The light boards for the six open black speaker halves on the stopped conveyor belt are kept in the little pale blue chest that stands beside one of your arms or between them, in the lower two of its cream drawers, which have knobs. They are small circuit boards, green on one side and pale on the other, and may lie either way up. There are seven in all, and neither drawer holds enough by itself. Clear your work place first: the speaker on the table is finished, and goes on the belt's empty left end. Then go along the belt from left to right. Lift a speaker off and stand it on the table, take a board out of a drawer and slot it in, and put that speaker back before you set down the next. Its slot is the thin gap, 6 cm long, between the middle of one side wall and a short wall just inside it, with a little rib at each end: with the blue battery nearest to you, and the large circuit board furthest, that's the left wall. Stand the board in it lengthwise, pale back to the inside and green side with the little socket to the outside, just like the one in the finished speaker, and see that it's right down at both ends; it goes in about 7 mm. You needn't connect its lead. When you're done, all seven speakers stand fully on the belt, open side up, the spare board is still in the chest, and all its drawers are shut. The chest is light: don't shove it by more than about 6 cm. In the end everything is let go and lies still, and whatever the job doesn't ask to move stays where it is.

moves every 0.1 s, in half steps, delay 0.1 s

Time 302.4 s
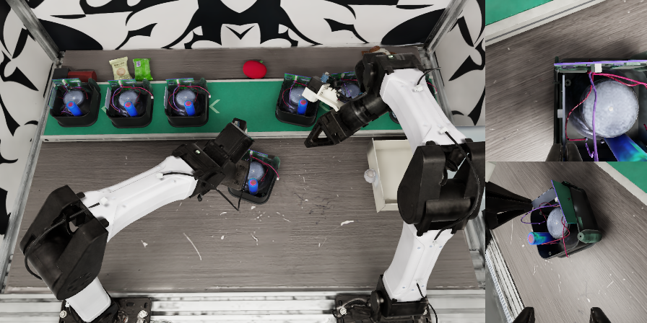C566 R531689344431570483551564557037 L486708336517590540594498465001

L481510495514496501500
L480512496514494501500
L480510496514494501500
L480510496514494501500
L480508496513494503500
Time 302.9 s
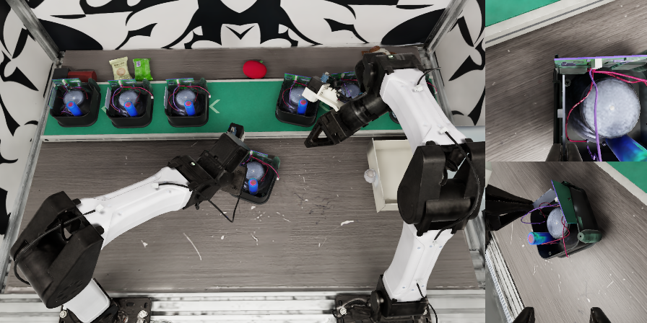C566 R531689344431570483551564557037 L486710335520586546593497464001

L480508496513494503500
L480508499510494503500
L480508499510494503500
L480508499507494504500
L480506496506494505500
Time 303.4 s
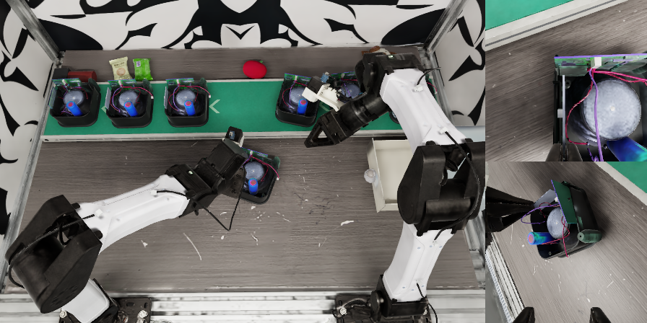C566 R531689344431570483551564557037 L486710335522583551593497464001

L480506496503494505500
L480506496503494505500
L478506495503494505500
L480506496501494506500
L483506496501496506500
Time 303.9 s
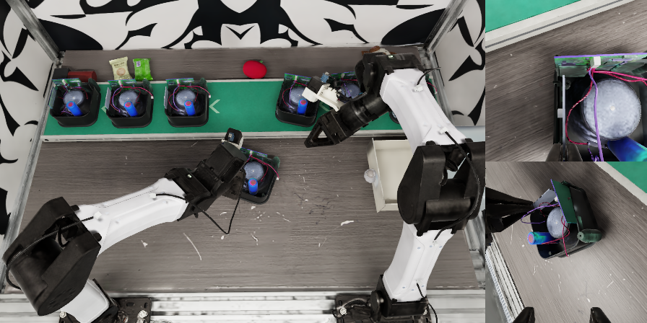C566 R531689344431570483551564557037 L485710335522582553593498464001

L488506498
L488508498
L491506498
L493506496
L494506498
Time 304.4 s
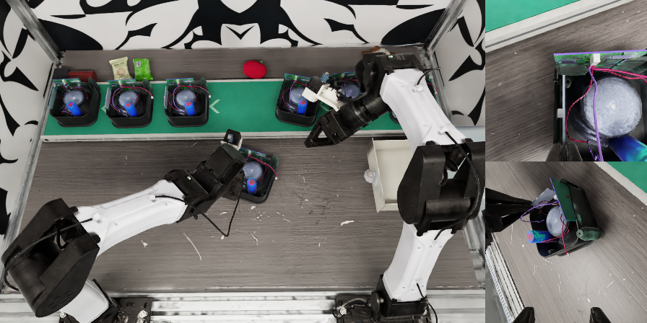C566 R531689344431570483551564557037 L484710334520582554594500465001

L494504498
L497504497
L497504497
L498502499
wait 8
L498496499493500502500
L500492500490500502500
L502484501486500504500
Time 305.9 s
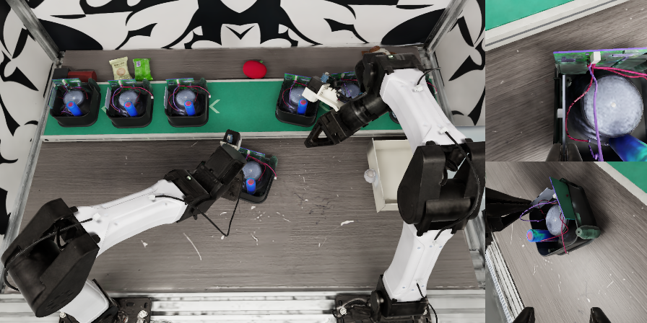C566 R531689344431570483551564557037 L483711334519583553594501466001

L508476506483500504500
L514472509483502504500
L515476510482502503500
L515484504479504504500
L517488501478504505500
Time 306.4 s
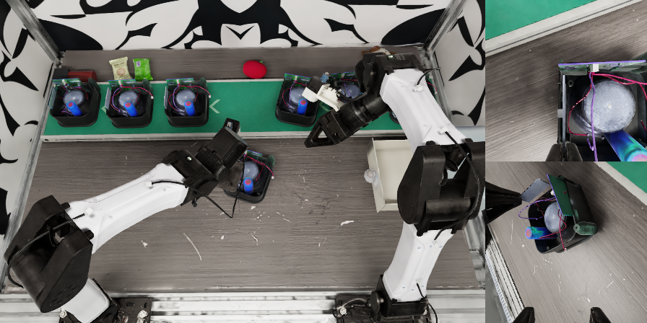C566 R531689344431570483551564557037 L482704336513588545595502468001

L518490500479506504500
L520490498483506502500
L515500497487506500500
L515506497491506498500
L513510500495506496500
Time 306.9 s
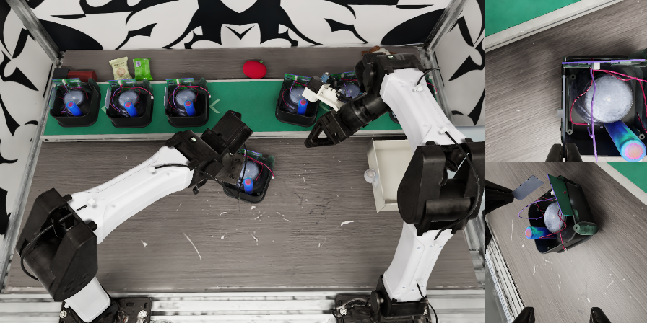C566 R531689344431570483551564557037 L481701335509593536595503468001

L510510503499506494500
L511510506501506493500
L509512505501506493500
L518504507502506491500
L524498509505508491500
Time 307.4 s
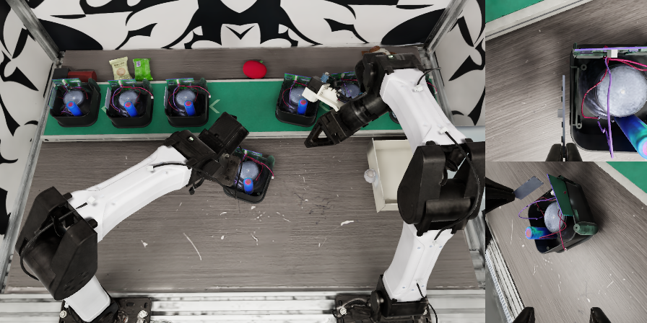C566 R531689344431570483551564557037 L478704334506594533595504469001

L528494510506508489500
L528494510506508489500
L528496510506508489500
L526496509506508489500
L523496506505506491500
L517496504502504494500
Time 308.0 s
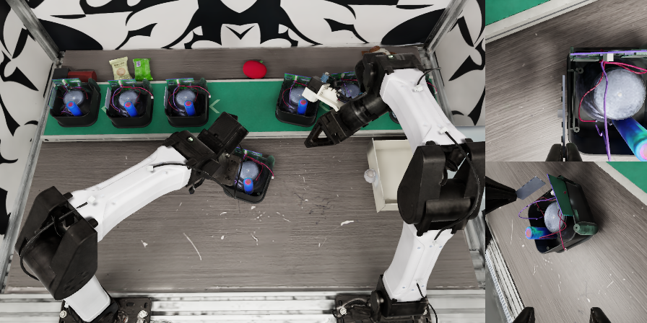C566 R531689344431570483551564557037 L480704335509594534594503467001

L513496503
L507496501
L504498501
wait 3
L502500501
L500502500
L499506502
L497510500
L496514499503500500500
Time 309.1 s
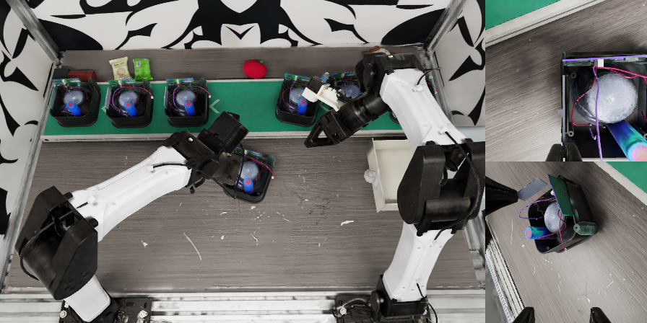C566 R531689344431570483552564557037 L481703336512593534594501466001

L494518498
L491520495
L491514495
L494510495
L494508495
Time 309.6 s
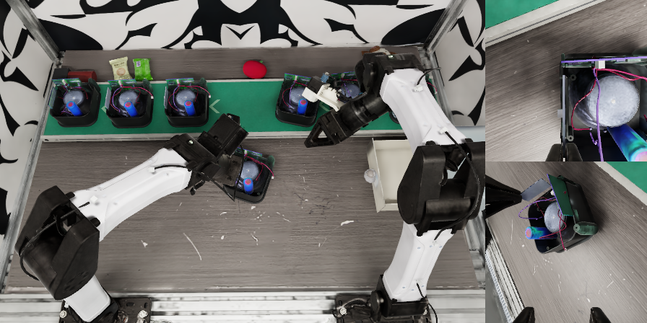C566 R531689344431570483552564557037 L481705336512593535594500466001

L492508494
L491508495
L492508494
L494504495
L497498497
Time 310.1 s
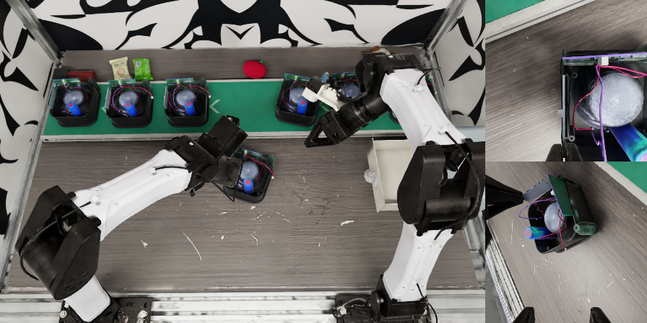C566 R531689344431570483552564557037 L481707335512593535594501466001

L497496500
L497496500
L499496502
L499496502
hold
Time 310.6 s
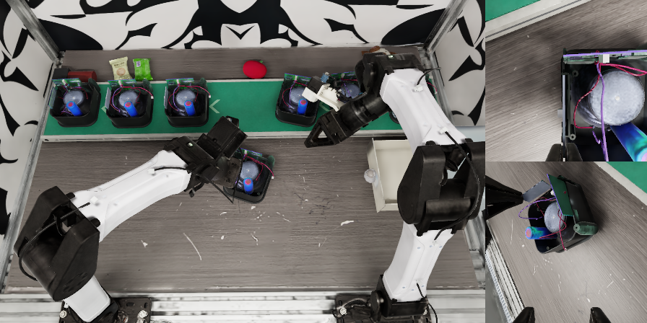C566 R531689344431570483552564557037 L480706335512593535594501466001

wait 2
L503500500
L504500498
L507500498498498499500
L508500499
L508500499
L508500499
L507500501
L506502502
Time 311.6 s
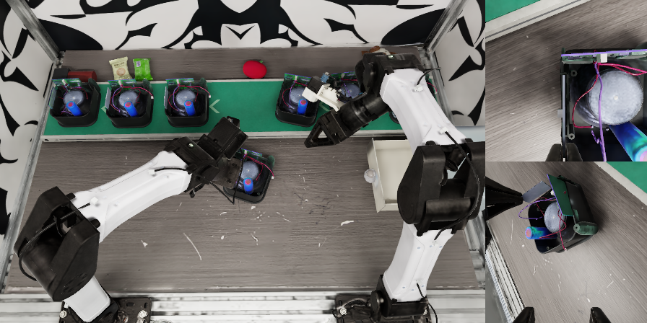C566 R531689344431570483552564557037 L481706335512593535594501466001

L506502502
L506506502
L505506504
L502508504
L502508504
L502508504
L503508505
L503508505
L503508503
L503508503
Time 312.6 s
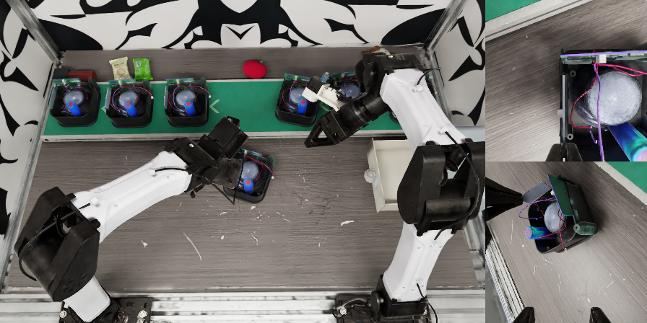C566 R531689344431570483552564557037 L481706335512593535594501467001

L503506503
L504504501
hold
hold
hold
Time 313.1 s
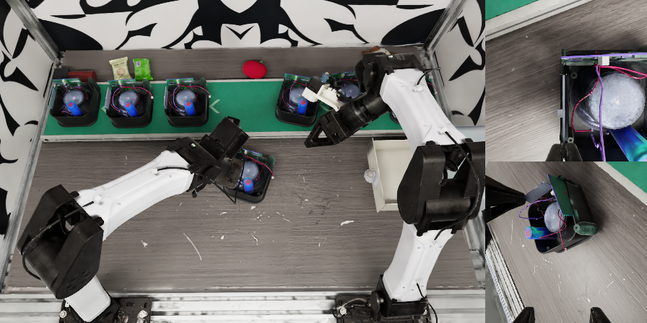C566 R531689344431570483552564557037 L481707335511593535594501467001

L500498500
L499498502
L500500503
L502500504
L502502507
L502502507
L501504506503500500500
L499506504504500498500
L497508503507500498500
L497510500508502496500
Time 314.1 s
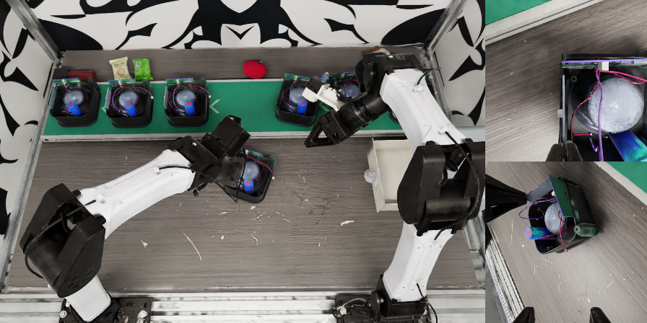C566 R531689344431570483552564557037 L482707336512593536594500467001

L494512495508502496500
L494508492511502496500
L494506492514500496500
L491506492514500496500
L488506493515500497500
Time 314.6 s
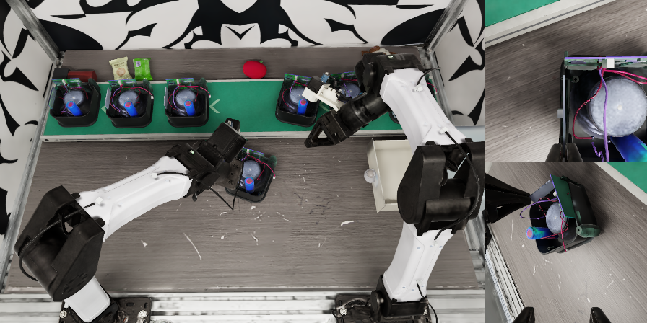C566 R531689344431570483552564557037 L482709337515590541594499467001

L488506493514500499500
L489506491514498499500
L488506493513498500500
L488506493511498499500
L486506491511498499500
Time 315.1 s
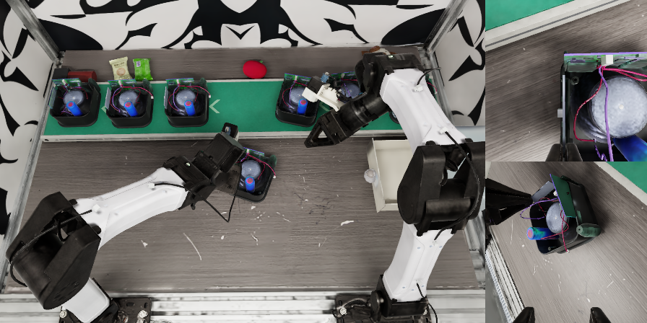C566 R531689344431570483552564557037 L482710336517586548594499467001

L486506491508498499500
L486504491508498499500
L486504491507498501500
L486504491
L486502491
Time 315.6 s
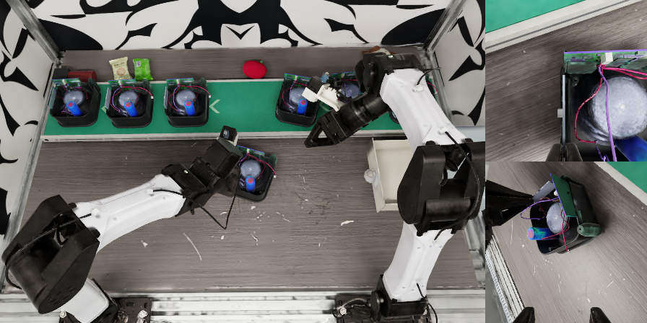C566 R531689344431570483552564557037 L482711336519583552594499467001

L486502491
L488500493
L488500493
L490500497
L491500498
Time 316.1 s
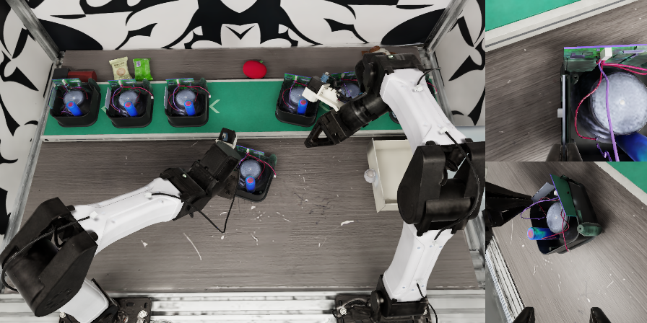C566 R531689344431570483552564557037 L481711335519583553594499467001

L493500499
L494500498
L496500499
hold
hold
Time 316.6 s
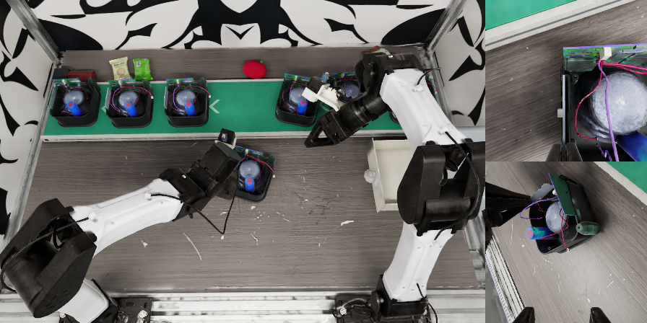C566 R531689344431570483552564557037 L481711335518583553594500467001

hold
L500500500497502500517
L501500498497502500517
L503500500500502500512
L506494505
L508482506
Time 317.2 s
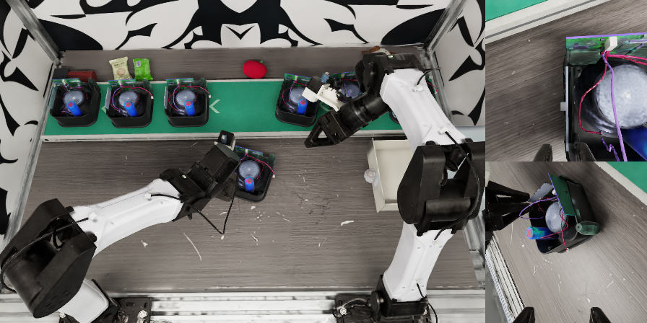C566 R531689344431570483552564557037 L480712334517584551594502467017

L508470506
L509444508501500498500
L510422510502500501500
L525418526501500506505
L533434532500500513505
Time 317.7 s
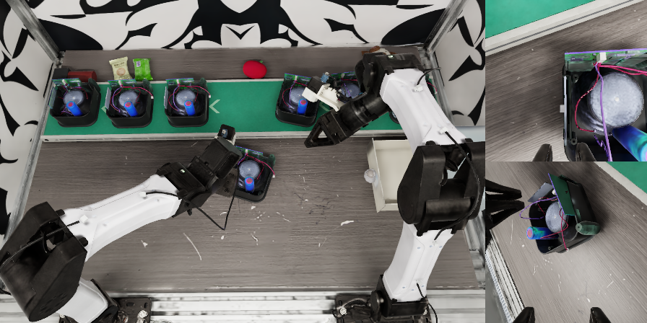C566 R531689344431570483552564557037 L481705335517584552594501467018

L553472523501500511500
L566514508500502510500
L556540492497502510500
L555532483503498503500
L557514484509496495500
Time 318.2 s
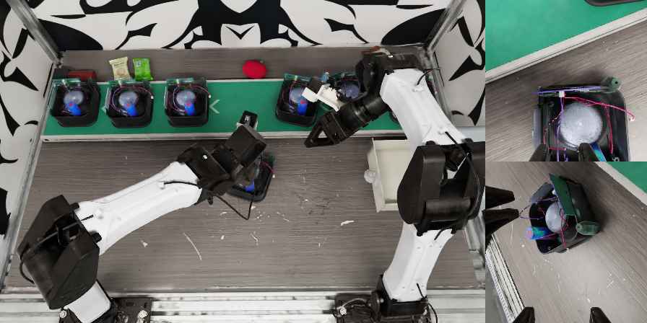C566 R531689344431570483552564557037 L492698338515583554593506465021

L558504486513494490500
L556506489512494489500
L543512494510494490500
L535516498509494492500
L530518498508494494500
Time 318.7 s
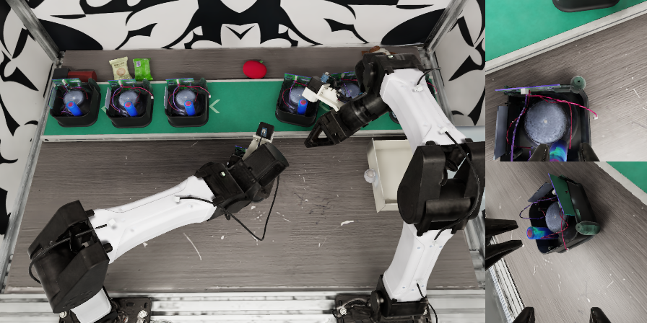C566 R531689344431570483552564557037 L501697333519578559594504465021

L524522499505496497500
L520526498504496498500
L521526496
L522526495504496498500
L521526496
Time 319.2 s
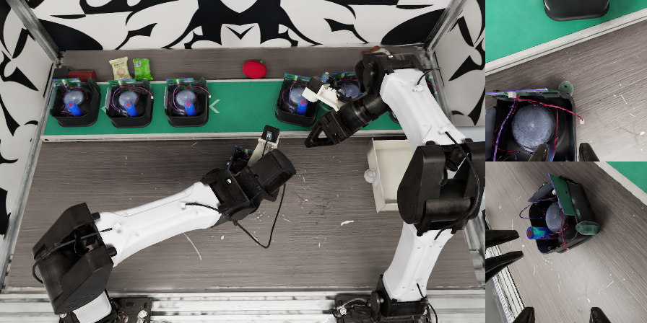C566 R531689344431570483552564557037 L505697332520576562594502466021

L516522500
L509522502
L506522505
L506522505
L506522505
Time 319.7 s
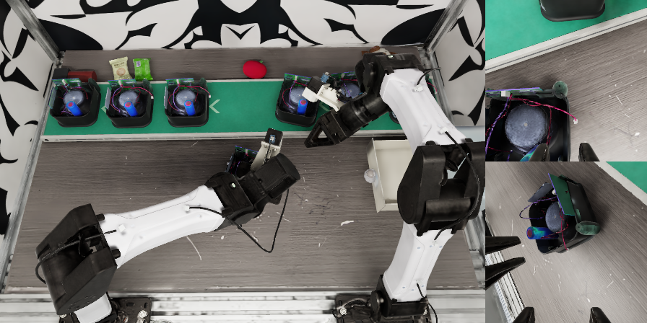C566 R531689344431570483552564557037 L506697331521575563594502467021

L506522505
L505520504
L503512503
hold
hold
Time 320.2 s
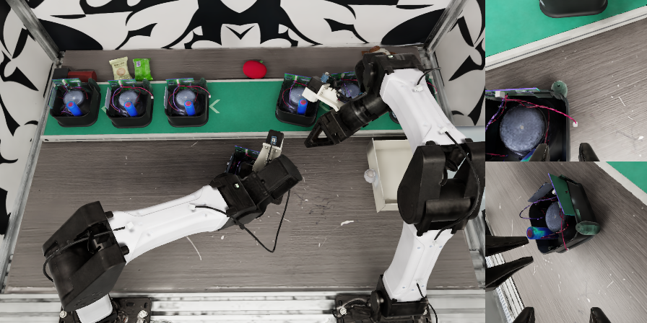C566 R531689344431570483552564557037 L507699332520575564595502468021

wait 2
L500502497
L500502497
hold
L501522496
L502542494
L502558494
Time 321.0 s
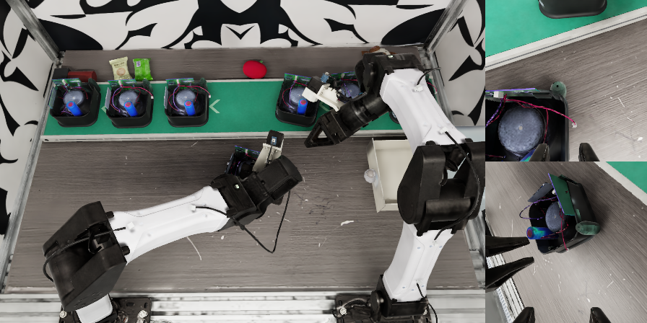C566 R531689344431570483552564557037 L507701331520575564595502468021

L505558497
L509542502
L512524505504500493500
L512516507504500493500
L511514506504500493500
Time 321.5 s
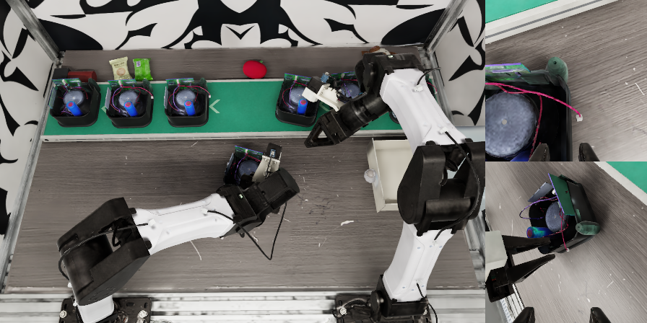C566 R531689344431570483552564557037 L506712330518576563595504468021

L509514505
L506516502
L506510502
L505510504
L506512502
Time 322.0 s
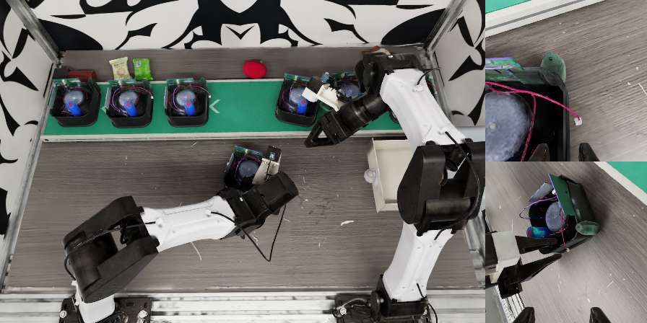C566 R531689344431570483552564557037 L507716330519575563595503468021

L504512501
L503508503
hold
L504498501
hold
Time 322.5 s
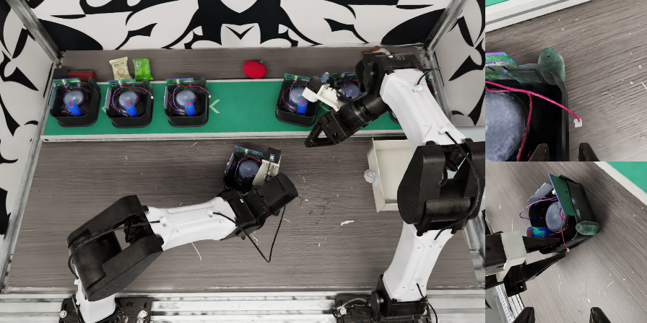C566 R531689344431570483552564557037 L507717330520575564595502468021

hold
hold
L502500501500502500479
L500500500500502500479
L501500498500502500493
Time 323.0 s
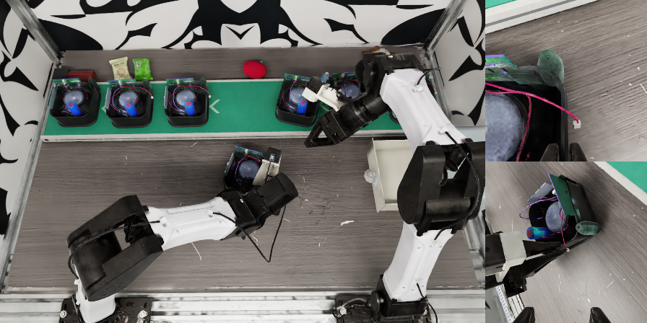C566 R531689344431570483552564557037 L507717331520574564595502468005

hold
L498488499
L500476500
L498452499
L498428499
L499400502
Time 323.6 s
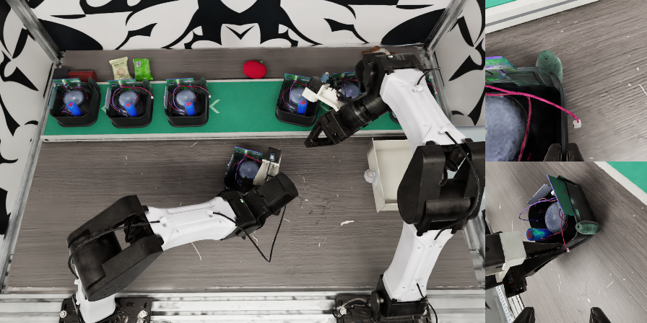C566 R531689344431570483552564557037 L507717330520575563595502468003

L500376510
L500360538508500494497
L499350564512500489497
L496372561515500489497
L486390574515496491497
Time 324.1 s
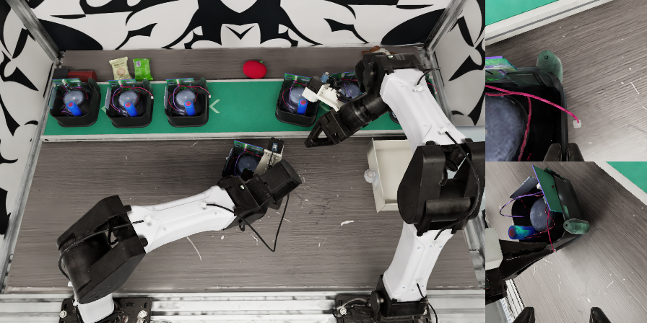C566 R531689344431570483552564557037 L506708332518579558594504467003

L484404580514496493497
L490406588513496490497
L495410604516492490497
L497428608516490493497
L499444605514490496497
